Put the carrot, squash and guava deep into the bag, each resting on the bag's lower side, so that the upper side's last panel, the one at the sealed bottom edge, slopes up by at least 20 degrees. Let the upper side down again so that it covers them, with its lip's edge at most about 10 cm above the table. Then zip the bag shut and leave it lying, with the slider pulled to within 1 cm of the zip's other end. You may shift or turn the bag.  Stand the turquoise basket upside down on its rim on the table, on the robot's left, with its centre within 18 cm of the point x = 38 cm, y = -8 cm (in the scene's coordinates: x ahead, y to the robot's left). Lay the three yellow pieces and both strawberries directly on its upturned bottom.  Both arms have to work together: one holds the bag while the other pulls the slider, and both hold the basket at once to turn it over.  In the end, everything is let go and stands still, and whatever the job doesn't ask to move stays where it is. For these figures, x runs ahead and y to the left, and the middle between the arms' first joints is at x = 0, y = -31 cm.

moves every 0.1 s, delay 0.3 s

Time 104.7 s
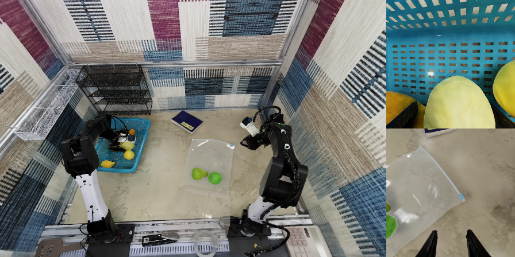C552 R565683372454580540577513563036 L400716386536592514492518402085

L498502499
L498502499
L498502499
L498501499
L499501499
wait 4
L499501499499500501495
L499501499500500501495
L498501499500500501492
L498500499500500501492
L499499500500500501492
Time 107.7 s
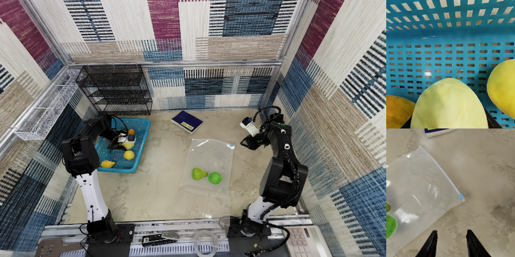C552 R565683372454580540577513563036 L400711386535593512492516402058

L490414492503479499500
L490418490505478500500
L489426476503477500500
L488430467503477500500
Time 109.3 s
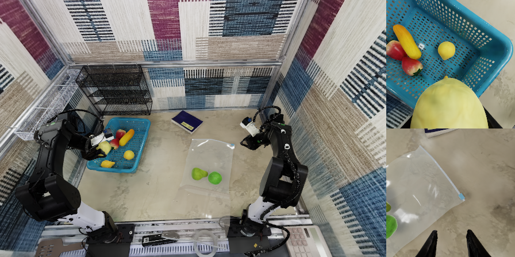C552 R565683372454580540577513563036 L393674349523594526553511416058

L488508468506485503500
L489508467505485503500
L490508467505486504500
L490510467504486504500
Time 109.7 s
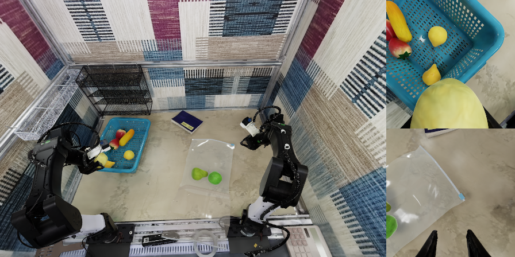C552 R565683372454580540577513563036 L392678334517594531566512425058

L490512466504486503500
L490513466503486503500
L491521472503487503500
L494528478502489502500
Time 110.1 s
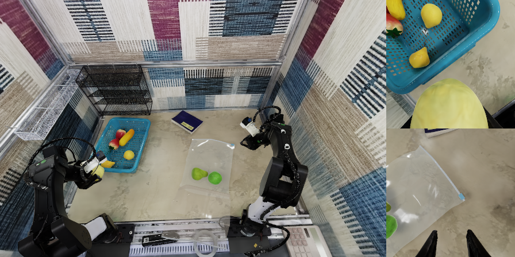C552 R565683372454580540577513563036 L391682322512593534575514435058

L494533482502490502500
L491535494503490503500
L490537504505489505500
L489535510505489506500
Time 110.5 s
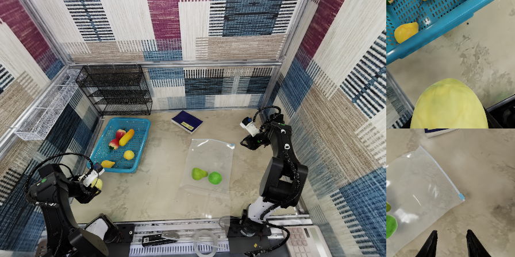C552 R565683372454580540577513563036 L391692309507594534585512449058

L487524512505490506500
L485517514506493506500
L485514515506495506500
L489515513505497505500
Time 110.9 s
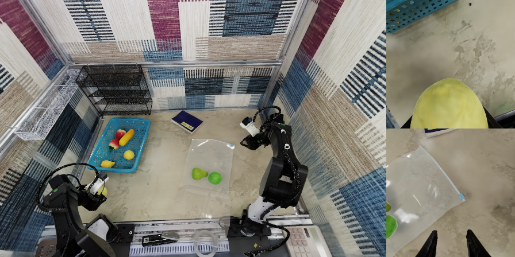C552 R565683372454580540577513563036 L392706307505594533590510457058

L490513512504498505500
L490510512504499505500
L490508511504499505500
L491507510504499505500
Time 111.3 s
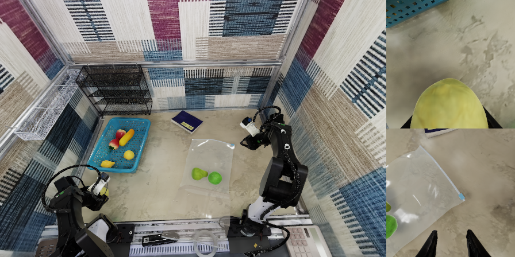C552 R565683372454580540577513563036 L390711309502594535591513460058

L491506509504499504500
L492506509503499504500
L492506509503499504500
L492503508503499504500
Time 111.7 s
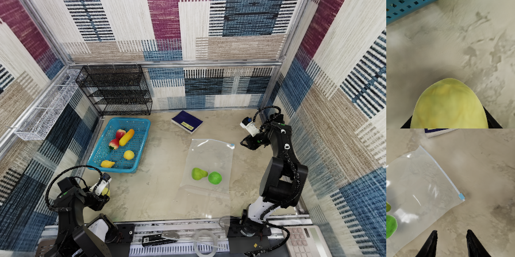C552 R565683372454580540577513563036 L390714310501593536590514460058

L492501508503499504500
L492499507503499504521
L493498507503499503521
L494498506503499503514
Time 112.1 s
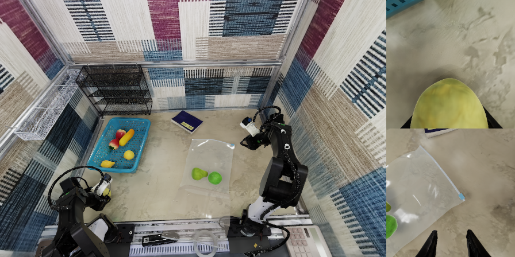C552 R565683372454580540577513563036 L390717310501594535591514460058

L494498506503499503500
L495499505502499502500
L497499503
L498499502
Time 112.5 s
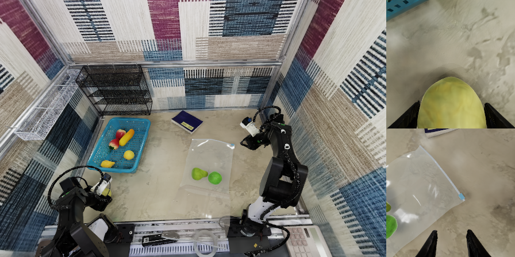C552 R565683372454580540577513563036 L389717311500593536591515460078

hold
hold
hold
L500477497
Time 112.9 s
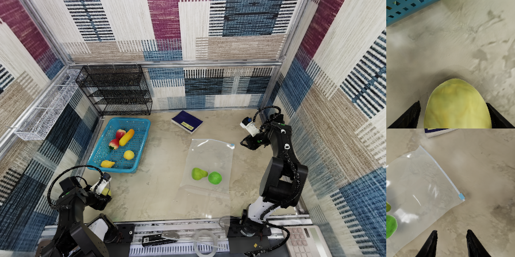C552 R565683372454580540577513563036 L388716312498593537591517461078

L500454494
L500432492
L502424489500502500500
L509430486497503497500
L514435486495504495500
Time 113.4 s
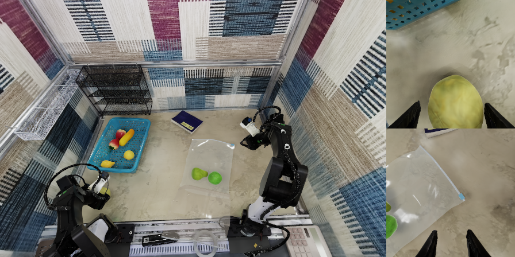C552 R565683372454580540577513563036 L387709312497592538591519462078

L517452502496505494495
L516467517496504494495
L516482527496503494500
L509490533496499496500
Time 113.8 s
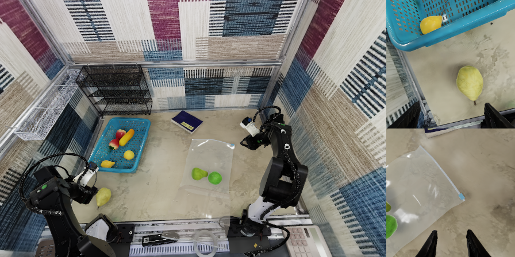C552 R565683372454580540577513563036 L385681312492591541589525462077

L503492538499497499500
L500494542501496500500
L497493533503496502500
L496492536504496502495
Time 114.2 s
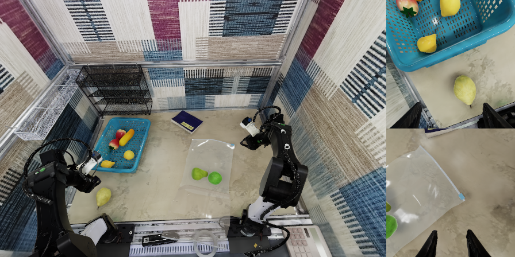C552 R565683372454580540577513563036 L390680322502594535587515454075

L497492540504497502495
L498492548504498502500
L497493538504498502500
L497493537504498502500
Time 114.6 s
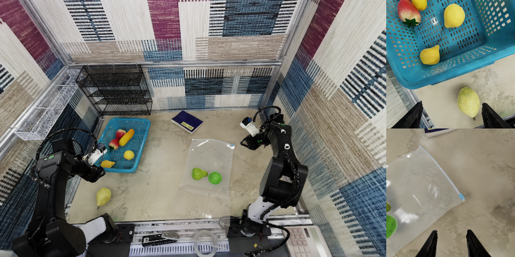C552 R565683372454580540577513563036 L391680333502594534588515455070

L497492540504498502500
L499492549504499502500
L498494538504499501500
L499494537504499501495
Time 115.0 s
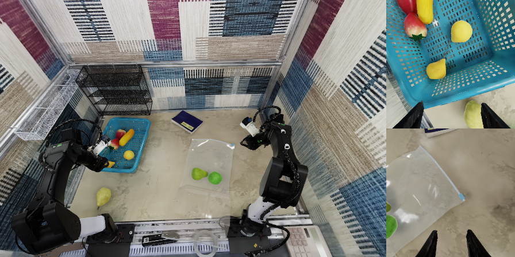C552 R565683372454580540577513563036 L391681343502594534588515455070

L499493539503499501495
L501492549503500501500
L500494538503499501500
L499495536503499501500
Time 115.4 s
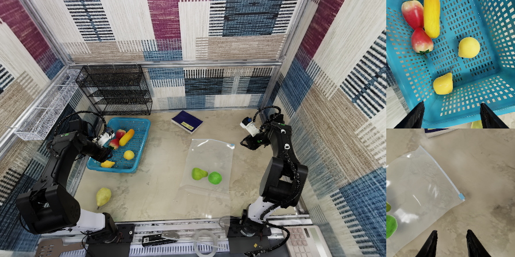C552 R565683372454580540577513563036 L392682356502594534588515454066

L499494537503499501500
L500494546503500501500
L501496534
L501501532501500501495
